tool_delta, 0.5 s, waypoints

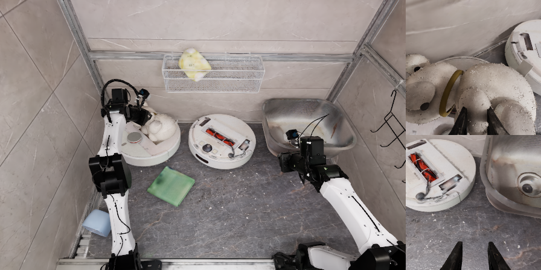R 328 707 489, -13 68 72, 98 0 18, 30. L -248 717 724, 39 68 63, 86 -2 -51, 23. Camera 926, 1 76 65, 100 -1 0

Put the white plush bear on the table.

R500501500500501500499 L516502464499503501477
